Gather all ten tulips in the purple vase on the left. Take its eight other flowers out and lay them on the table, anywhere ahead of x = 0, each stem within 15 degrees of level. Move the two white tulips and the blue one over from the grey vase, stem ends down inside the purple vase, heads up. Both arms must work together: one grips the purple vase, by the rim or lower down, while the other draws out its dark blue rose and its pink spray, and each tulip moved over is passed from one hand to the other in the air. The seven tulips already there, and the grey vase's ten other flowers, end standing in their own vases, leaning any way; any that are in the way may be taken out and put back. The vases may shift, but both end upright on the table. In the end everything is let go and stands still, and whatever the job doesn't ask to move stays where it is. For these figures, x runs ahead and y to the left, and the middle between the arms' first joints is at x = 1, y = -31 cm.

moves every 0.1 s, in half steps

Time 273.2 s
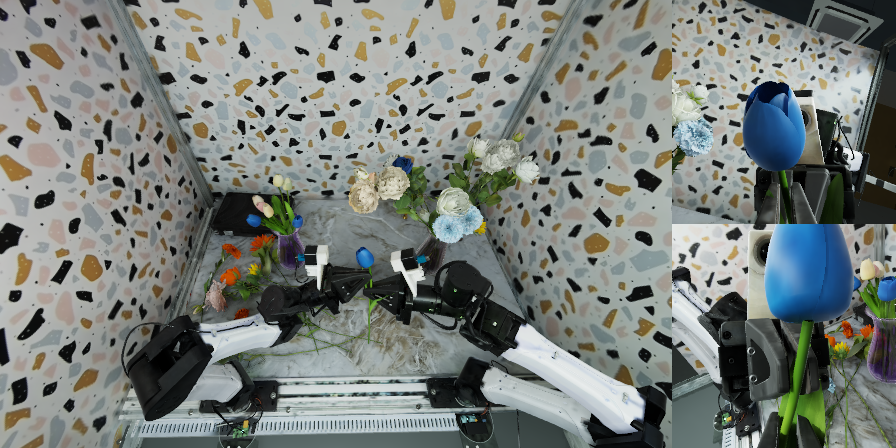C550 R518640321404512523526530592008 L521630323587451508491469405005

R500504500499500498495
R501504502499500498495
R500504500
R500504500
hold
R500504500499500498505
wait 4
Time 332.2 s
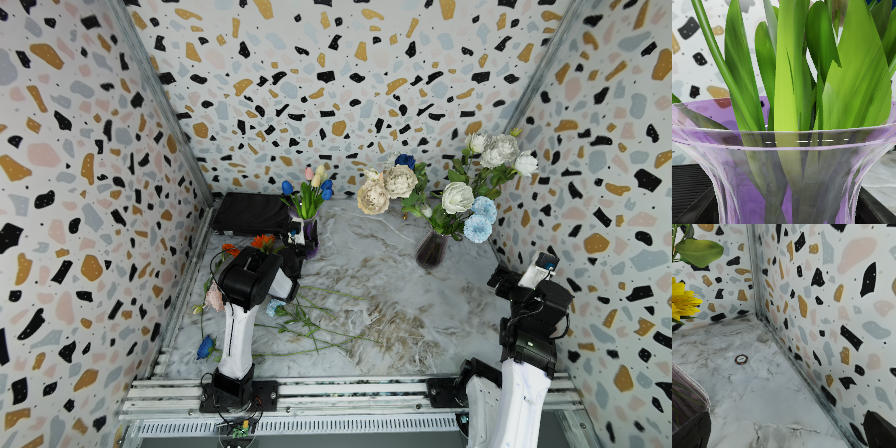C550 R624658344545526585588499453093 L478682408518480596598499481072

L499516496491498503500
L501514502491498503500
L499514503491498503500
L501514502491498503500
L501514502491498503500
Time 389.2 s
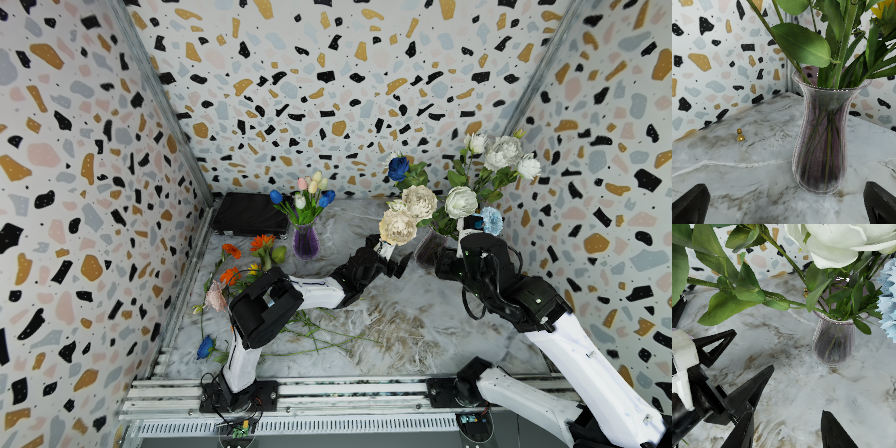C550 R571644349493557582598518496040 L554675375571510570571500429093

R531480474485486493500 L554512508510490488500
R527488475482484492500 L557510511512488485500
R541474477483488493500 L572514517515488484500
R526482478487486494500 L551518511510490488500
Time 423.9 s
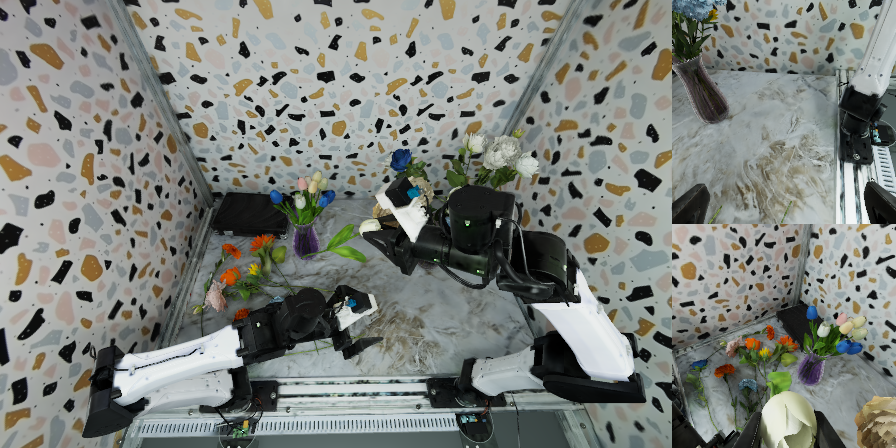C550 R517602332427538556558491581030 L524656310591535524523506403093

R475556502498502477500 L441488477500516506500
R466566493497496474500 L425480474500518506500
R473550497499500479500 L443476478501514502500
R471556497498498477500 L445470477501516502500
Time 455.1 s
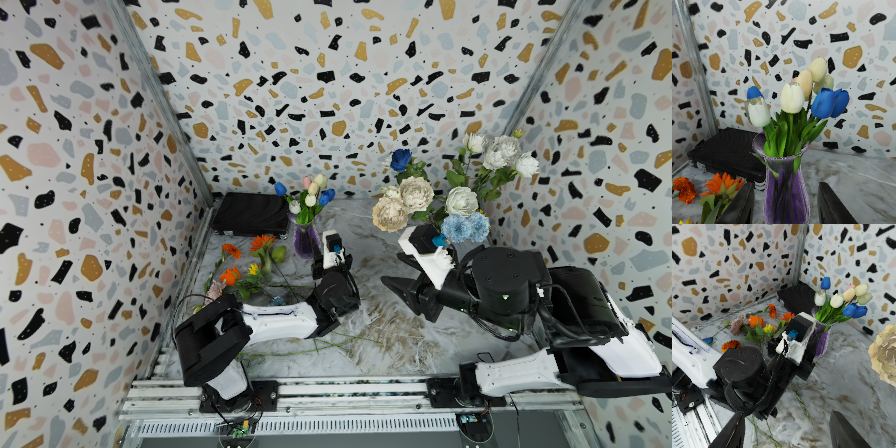C550 R527609315431542558561492579051 L493651364468494595595503532037

hold
hold
hold
hold
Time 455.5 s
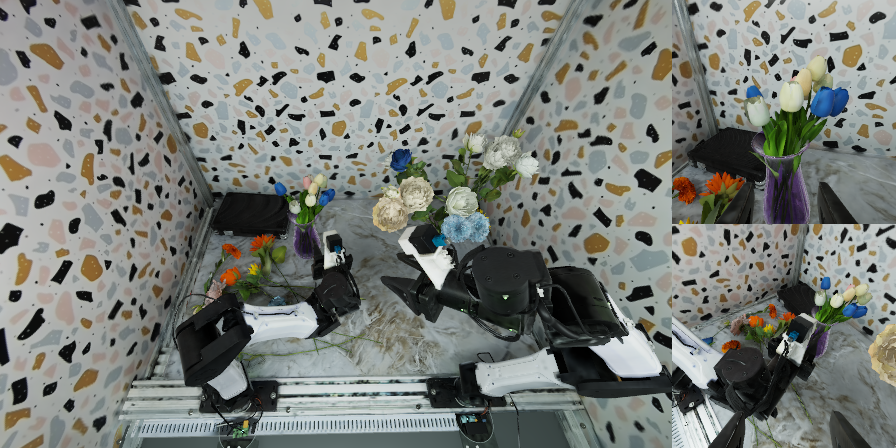C550 R527609315431542558561492579051 L494651364468494595595503532037

hold
hold
hold
hold
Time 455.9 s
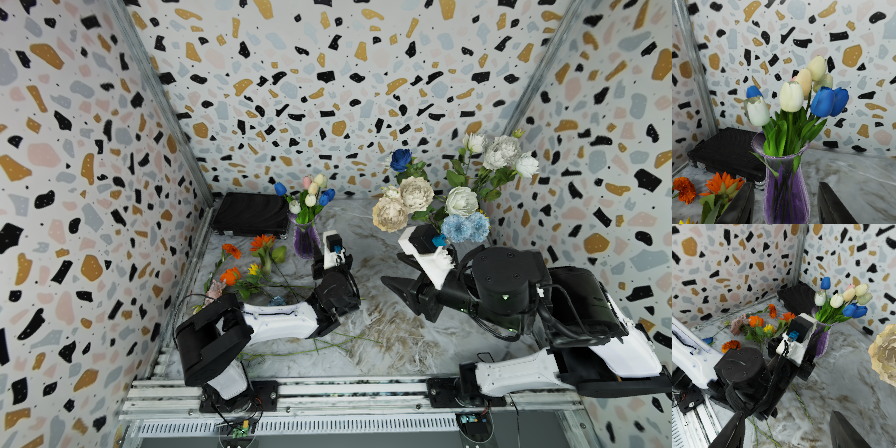C550 R527609315431542558561492579051 L494651364468494595595503532037

hold
hold
hold
hold
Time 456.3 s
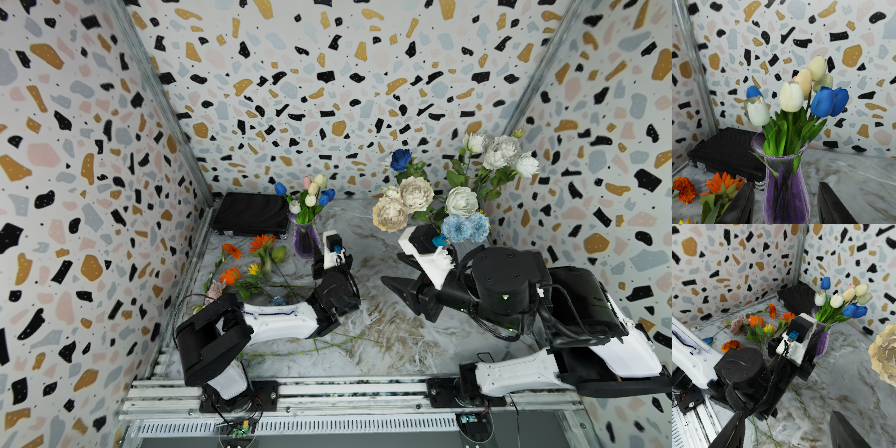C550 R527609315431542558561492579051 L494651364468494595595503532037

done
